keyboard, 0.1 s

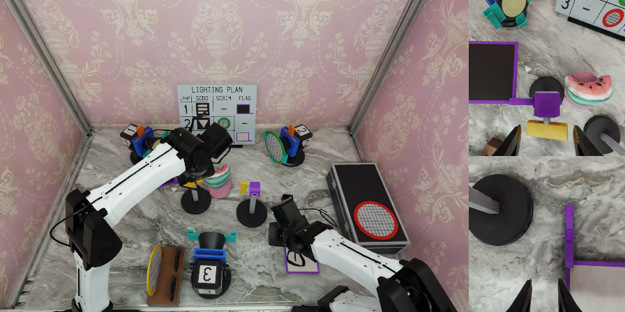R 146 832 368, -13 88 45, 99 15 -1, 26. L -118 670 486, -20 86 46, 92 0 39, 52. Camera 879, 1 77 63, 100 -1 0

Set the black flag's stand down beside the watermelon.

R> a3 f1 s1 k1 j1 x1
